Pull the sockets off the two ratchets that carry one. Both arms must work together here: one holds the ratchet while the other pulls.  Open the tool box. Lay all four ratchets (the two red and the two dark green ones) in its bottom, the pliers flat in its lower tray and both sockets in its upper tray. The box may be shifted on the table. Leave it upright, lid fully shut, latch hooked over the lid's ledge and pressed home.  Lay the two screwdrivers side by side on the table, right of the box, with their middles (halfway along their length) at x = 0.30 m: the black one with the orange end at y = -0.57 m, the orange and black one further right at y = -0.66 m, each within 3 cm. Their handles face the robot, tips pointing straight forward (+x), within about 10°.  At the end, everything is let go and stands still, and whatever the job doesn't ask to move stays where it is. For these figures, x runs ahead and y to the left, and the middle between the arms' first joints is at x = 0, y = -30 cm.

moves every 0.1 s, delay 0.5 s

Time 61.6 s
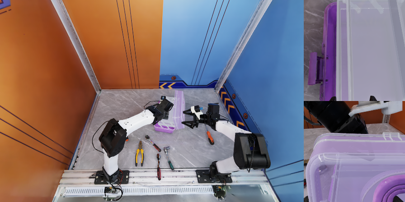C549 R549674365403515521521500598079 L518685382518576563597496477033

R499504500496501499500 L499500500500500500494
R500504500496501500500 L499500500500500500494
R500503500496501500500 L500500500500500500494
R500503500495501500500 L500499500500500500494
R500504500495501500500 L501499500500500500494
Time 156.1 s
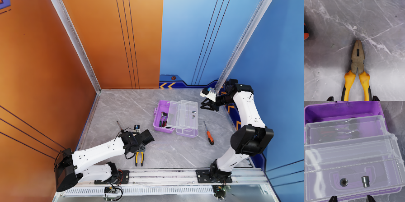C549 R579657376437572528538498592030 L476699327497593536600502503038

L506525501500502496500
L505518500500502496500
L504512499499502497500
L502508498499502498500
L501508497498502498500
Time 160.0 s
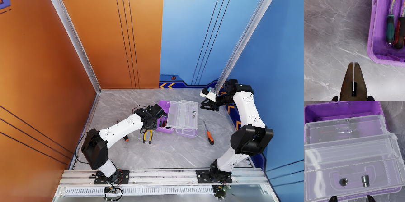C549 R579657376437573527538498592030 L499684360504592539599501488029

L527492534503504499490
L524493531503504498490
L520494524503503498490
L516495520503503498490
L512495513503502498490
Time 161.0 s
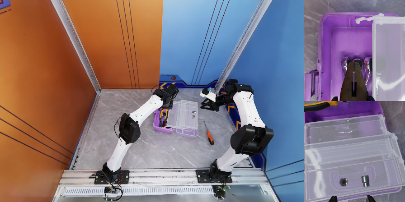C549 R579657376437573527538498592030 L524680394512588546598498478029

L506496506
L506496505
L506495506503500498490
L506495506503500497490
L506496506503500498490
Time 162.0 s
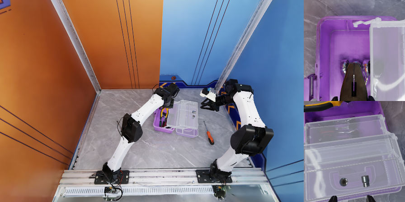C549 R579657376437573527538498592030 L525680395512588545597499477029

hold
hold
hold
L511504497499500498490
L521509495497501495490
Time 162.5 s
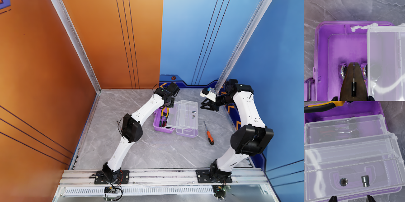C549 R579657376437573527538498592030 L526679396513587547597497477029

L529513492496500493490
L534516488495501492490
L532514487495501491490
L528511489496500491490
L520508493497499491490
L514510495497499493490
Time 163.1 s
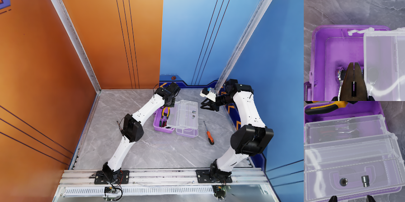C549 R579657376437573527538498592030 L529681397515587547597495477029

L510517495496499496490
L508516494496500498490
L508517494495500499490
L506524494494500501490
L504526494493500502490
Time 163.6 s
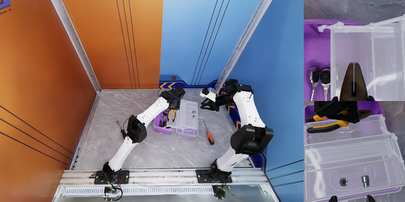C549 R579657376437573527538498592030 L539686394522586545596487476029

L503522494493500501490
L502510493495500500490
L501502493496500499490
L500502493496500499490
L500501493496500499490
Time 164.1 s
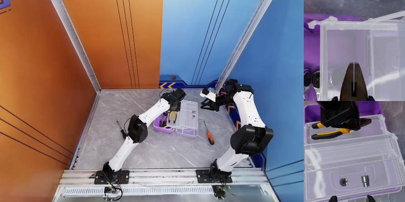C549 R579657376437573527538498592030 L541692394521588542596488476029

L500502493497500499490
L500502493497500499490
L499502494497500500490
L499501494
L499500495
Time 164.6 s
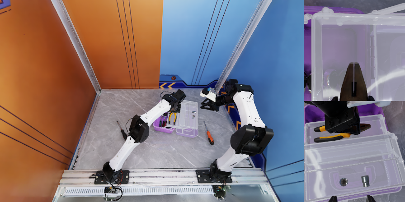C549 R579657376437573527538498592030 L541695394521589541596488476029

L498500496
L499499497
L499499498
L499498499
L499499499
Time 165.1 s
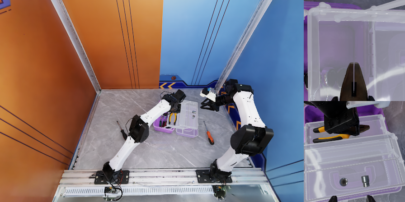C549 R579657376437573527538498592030 L541695393522589539596486477029

L499499499
L499499499
L499499499
L499498499
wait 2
L500498501
L500498502
L500497502
L500498502
L500497502
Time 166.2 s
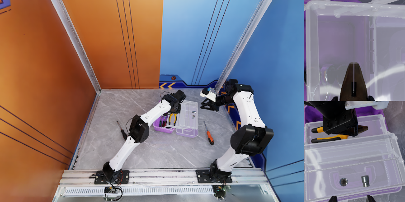C549 R579657376437573527538498592030 L541696392521590538596487477029

L500498502501500499514
L500498502501500499507
L500498501501500499506
L501498502
L501499502
L501500502
hold
L499488499502499500500
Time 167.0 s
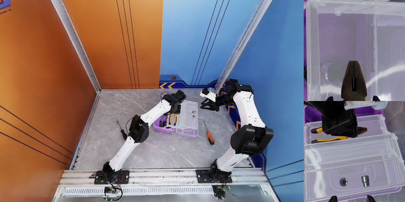C549 R579657376437573527538498592030 L541695392521590538596487477037

L497474497504499499500
L492467498506499499500
L489462497507499499500
L486470498507504499500
L486481501506509499500
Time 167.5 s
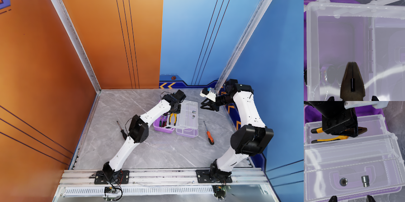C549 R579657376437573527538498592030 L541695392522589539596486476037

L481491504506515499500
L480492508507520497500
L472489512509527495500
L471483514511532493500
R495502500498506499500 L466480513513541491500
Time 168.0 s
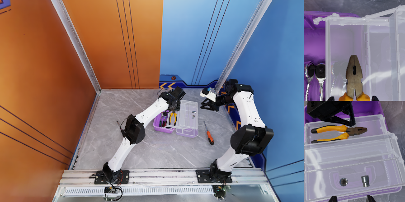C549 R579657376437573527538498592030 L538683390525586544595485473037

R490504499496512499500 L464479512515547490500
R482508499492525497500 L462490510516553490500
R474509497490535495500 L464501507516556490500
R471507500489543494500 L469517503516558490500
R474508505489550493500 L472530498514559490500
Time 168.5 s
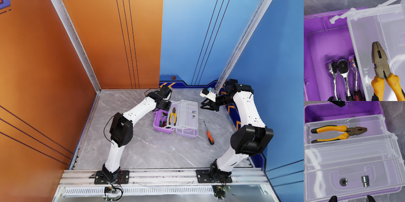C549 R579657376437573528539499592030 L521680392539583540585484449037

R479511510489554493500 L478543496510555491500
R481514511488557493500 L482546495507550491500
R483513510489559493500 L487536490505542491500
R483513510489559493500 L491525487504535491500
R485511510491557493500 L494517484501527491500
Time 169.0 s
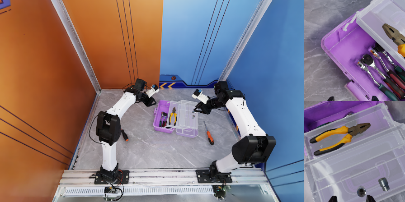C549 R566661372453581534566507575030 L500678399566571524543492410037

R488509507492553493500 L496515485498520492500
R494506504494545493500 L498515486495514493500
R498504502495538494500 L499515488493510494500
R503502500498528495500 L500514489492507494500
R504501498499520495500 L501513491492505494500
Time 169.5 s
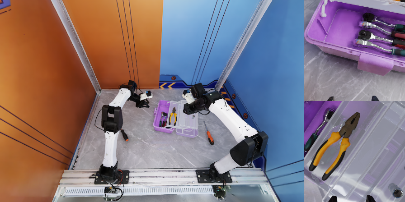C549 R552668373484592536597508525030 L492689402574567500497503400037

R505499498501513496500 L501512492491503495500
R504498501502508496500 L502511493491502495500
R504498502502505497500 L502511494491501495500
R504498503502503497500 L502511494491501495500
R503498503503502497500 L502512494491501495500
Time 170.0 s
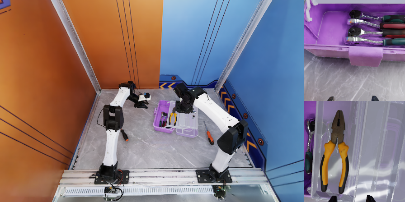C549 R548671373503595530599502484030 L490691401574566493485507401037

R503498503503502497500 L502511495492500496500
R502498503503501497500 L502507495494500497500
R501499502 L502500497497500498500
R501499502 L501498498
hold
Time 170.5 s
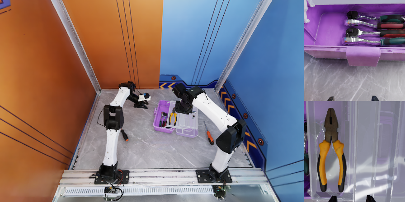C549 R548670373505596529598501479030 L490692400576565490483505402037

hold
hold
hold
hold
hold
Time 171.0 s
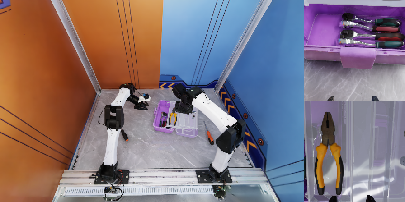C549 R549670373509595531597498478030 L491693399577562486483499401037

hold
hold
L500501501500500500540
L500501501500500500540
L500501500500500500539
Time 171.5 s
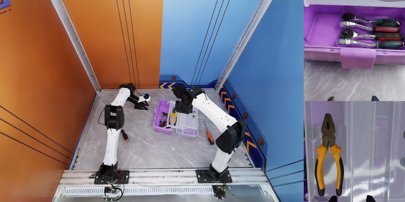C549 R549670374508595531597499478030 L491693399577562487483500401037

L500500499500500500518
L500500499500500500510
hold
hold
hold
R500512499 L514499496499502493500
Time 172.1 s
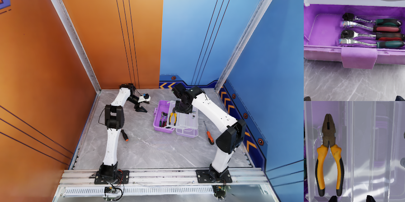C549 R549670374508595531597499478030 L491694399577562487483500401092

R500523499 L528497492497504486500
R501531499 L541495489496505479500
R499527502 L549494487495506475500
R497518505504500504500 L548498487495506477500
R496513506505500504500 L542499490496504481500
R496510505505499504500 L534501494496501485500
R496510504504499503500 L530503496497500487500
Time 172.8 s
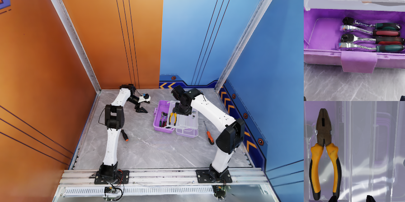C549 R550678372511596527597495478030 L495693399582555485482500402092

R497504503503499503500 L523503500499499490500
R497498503503499503500 L518499502501500492500
R498495502503499503500 L511503503502500496500
R499495500 L508509501
R499496499 L506515499
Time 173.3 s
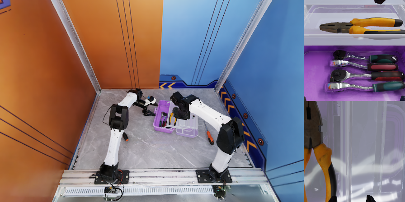C549 R550688373510595528597496478030 L509697393591536477477497403092

R499496499 L505521499
R499496499 L504521499501500503500
R500497499 L503521499501500505500
L503521500501500506500
L503521500502500507500
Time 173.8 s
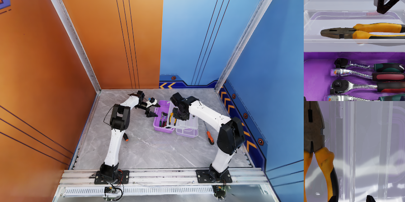C549 R549689374509595530597498478030 L513698394594527478477500403092

L503521499502500507500
L503521500502500507500
L502521500502500507500
L502521499502500507500
L502521499502500507500
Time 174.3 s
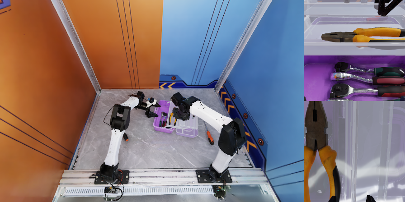C549 R549687373507595531598500479030 L513698394595523478477500403092

R501500500499501499495 L502520499502500507500
R500500500499501499495 L502520499502500507500
R500500500499500499492 L502520499502500507500
R500500500500500500492 L502520499502500507500
R500500501500500500492 L502520499502500508500
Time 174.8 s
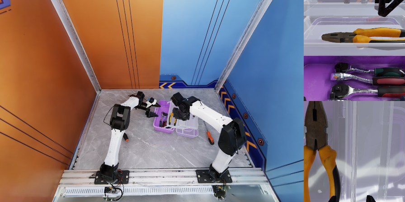C549 R549688373507595531598500479030 L513698394595523478477500403092

R500500501500500500492 L502520499502500508500
R500500501500500500492 L502520499502500508500
R500500501500501500494 L502520499502500508500
R500500501500500500495 L502520499502500508500
R500500501500500500495 L502520499502500508500
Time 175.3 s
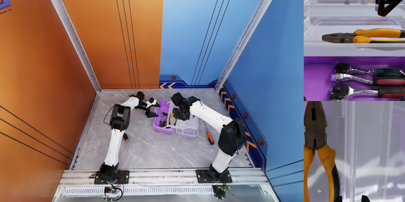C549 R549688373507595531598500479018 L513698394595522478477500403092

R500500501500500500495 L502520499502500508500
L502520499502500508500
L502520499502500508500
L502520499502500508500
R499500501500500500506 L502520499502500508500
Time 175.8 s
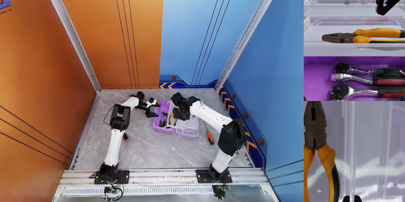C549 R549688373507595531598499479003 L513698394595522478477500403092

L502520499502500508500
R492494503 L502520499502500508500
R485488504 L502520499502500508500
R476483506 L502520499502500508500
R468479509503500502500 L502520499502500508500
R463481510504500502500 L502520499502500508500
R463485511504500502500 L502520499502500508500
R463490511504500503500 L502520499502500508500
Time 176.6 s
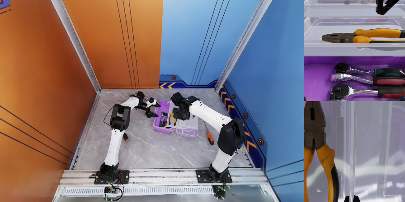C549 R549687373509596528598497478002 L513698394595522478477500403092

R463494511504500503500 L502520499502500508500
R462498511504500503500 L502520499502500508500
R461501512504500503500 L502520499502500508500
R460505512504500503500 L502520499502500508500
R460509512504500503500 L502520499502500508500
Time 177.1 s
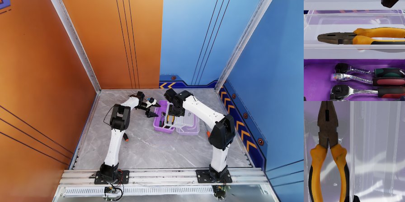C549 R539681375510596527597496478002 L513698394595522478477500403092

R462512512504500503500 L502520499502500508500
R464515511504500503500 L502520499502500508500
R469515510504500503500 L502520499502500508500
R474515509504500503500 L502520499502500508500
R481512507503500502500 L502520499502500508500
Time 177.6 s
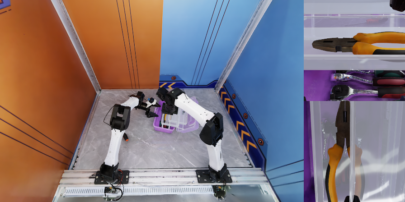C549 R528680378510596527597496478002 L513698394595522478477500403092

R486510506502500502500 L502520499502500508500
R488509505 L502520499502500508500
R490508505 L502520499502500508500
R491507504 L502520499502500508500
R491507504 L502520499502500508500
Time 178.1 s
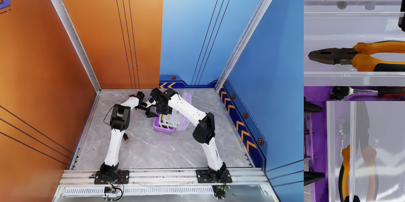C549 R521683380509595529598497478003 L513698394595522478477500403092

R492507504 L502520499502500508500
R494506504 L502520499502500508500
R497504503 L502520499502500508500
R499502501 L502520499502500508500
L502520499502500508500
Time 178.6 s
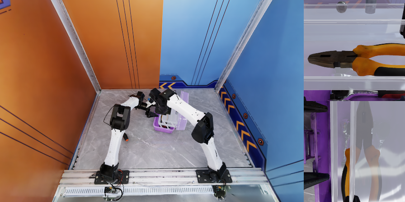C549 R520684380509595529598498478003 L513698394595522478477500403093

R503499500 L502520499502500508500
R503498500 L502520499502500508500
R504498500 L502520499502500508500
R504498499 L502520499502500508500
R502499500500500500530 L502520499502500508500
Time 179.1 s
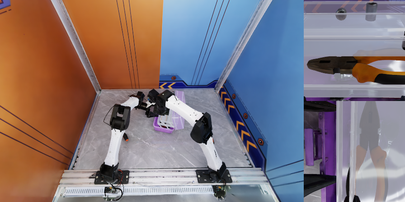C549 R517686381507595530598499479003 L513698394595522478477500403093

R499501501500500500530 L502520499502500508500
R500500499500499499518 L502520499502500508500
R501500496 L502520499502500508500
R502492494498499498500 L502520499502500508500
R503484493498499498500 L502520499502500508500
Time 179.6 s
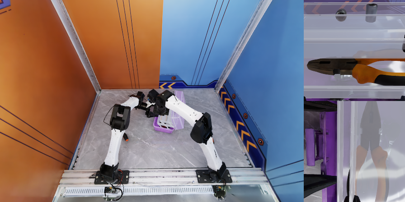C549 R516686381507595531598500479014 L513698394595522478477500403093

R503474493499499498500 L502520499502500508500
R504469492500499499500 L502520499502500508500
R507475490498499497500 L502520499502500508500
R510483488497499496500 L502520499502500508500
R511488489498497494500 L502520499502500508500
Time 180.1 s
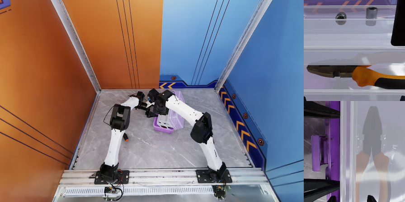C549 R515684383505594533598503478032 L513698394595522478477500403093

R512491489499495493500 L502520499502500508500
R516477491506489492500 L502520499502500508500
R520463492512483492500 L502520499502500508500
R524449493517480493500 L502520499502500508500
R522437498523478497500 L502520499502500508500
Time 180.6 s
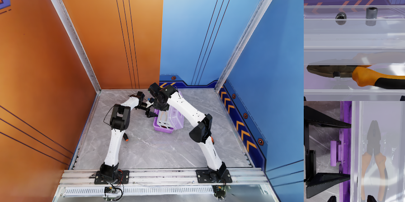C549 R515674383501593537597507479032 L513698394595522478477500403093

R522442501524478498500 L502520499502500508500
R523453502523478498500 L502520499502500508500
R528464501518474498500 L502520499502500508500
R533468500514470500500 L502520499502500508500
R540472497511465501500 L502520499502500508500
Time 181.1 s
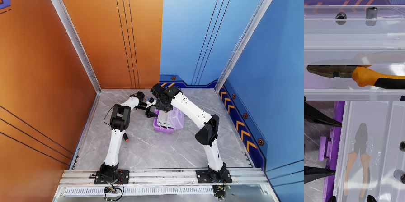C549 R521666381501589546600502495032 L513698394595522478477500403093

R542474492510461503500 L502520499502500508500
R542481487510457503500 L502520499502500508500
R539486484510453503500 L502520499502500508500
R535493482513453506500 L502520499502500508500
R530499480515454509500 L502520499502500508500
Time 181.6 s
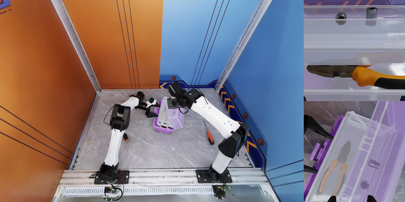C549 R538656381488580559598499521032 L513698394595522478477500403093

R524503477517457512500 L502520499502500508500
R519502478518458514500 L502520499502500508500
R511498481518462514500 L502520499502500508500
R505495482517466513500 L502520499502500508500
R496497484512472511500 L502520499502500508500
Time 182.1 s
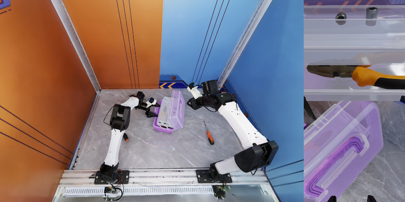C549 R565656379463575555583501555032 L513698394595522478477500403093

R492499484507478510500 L502520499502500508500
R488497485503484509500 L502520499502500508500
R486495486501489508500 L502520499502500508500
R486494488500492507500 L502520499502500508500
R487495489499494506500 L502520499502500508500
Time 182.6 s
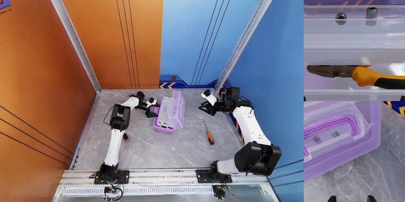C549 R579660376438560550561497579032 L513698394595522478477500403093

R488495489498494506500 L502520499502500508500
R488496489498495506500 L502520499502500508500
R490496491498496506500 L502520499502500508500
R493497494499497504500 L502520499502500508500
R496498496499498502500 L502520499502500508500
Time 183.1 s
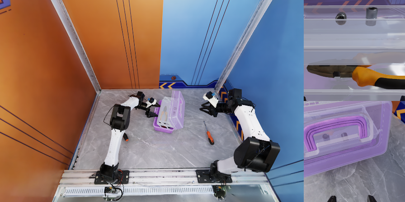C549 R579660375432557547554494584032 L513698394595522478477500403093

R498499498 L502520499502500508500
L502520499502500508500
L502520499502500508500
R500499502 L502520499502500508500
R500499502 L502520499502500508500
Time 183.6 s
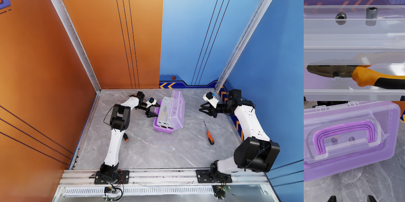C549 R576659373428554543550498586032 L513698394595522478477500403093

R500499502 L502520499502500508500
R501499502 L502520499502500508500
R501499502 L502520499502500508500
R501499502 L502520499502500508500
R501499502 L502520499502500508500
L502520499502500508500
L502520499502500508500
L502520499502500508500
L502520499502500508500
R487506496499495500540 L502520499502500508500
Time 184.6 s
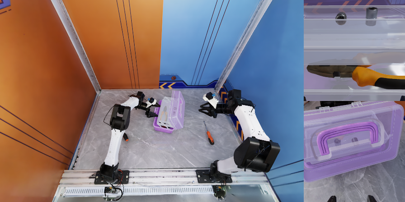C549 R576659372427554543550499587032 L513698394595522478477500403093

R474510492499490499540 L502520499502500508500
R462515487498485499540 L502520499502500508500
R458520484497483498523 L502520499502500508500
R458525483496483498514 L502520499502500508500
R458526482496483498500 L502520499502500508500
